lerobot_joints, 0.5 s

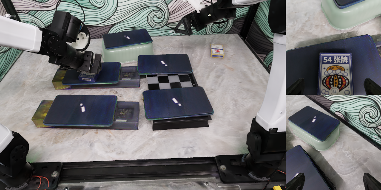R joints 2 111 85 -19 -36 -30, 504 -187 169, 56 61 -57, 73 -68 -1, 90. L joints -21 86 46 -11 -6 -7, 361 178 94, 64 -15 -76, -22 -97 0, 90. Camera -218 -13 508, 71 -1 -70, -3 -100 -2
{"right_j1.pos": 2.0, "right_j2.pos": 111.1, "right_j3.pos": 84.6, "right_j4.pos": -18.9, "right_j5.pos": -35.7, "right_j6.pos": -29.7, "right_grip.pos": 99, "left_j1.pos": -21.4, "left_j2.pos": 85.5, "left_j3.pos": 46.2, "left_j4.pos": -10.6, "left_j5.pos": -5.8, "left_j6.pos": -6.8, "left_grip.pos": 99}

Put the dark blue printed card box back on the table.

{"right_j1.pos": 2.0, "right_j2.pos": 111.1, "right_j3.pos": 84.6, "right_j4.pos": -18.9, "right_j5.pos": -35.8, "right_j6.pos": -29.7, "right_grip.pos": 99, "left_j1.pos": -21.8, "left_j2.pos": 88.5, "left_j3.pos": 43.7, "left_j4.pos": -4.0, "left_j5.pos": -6.2, "left_j6.pos": -7.0, "left_grip.pos": 100}
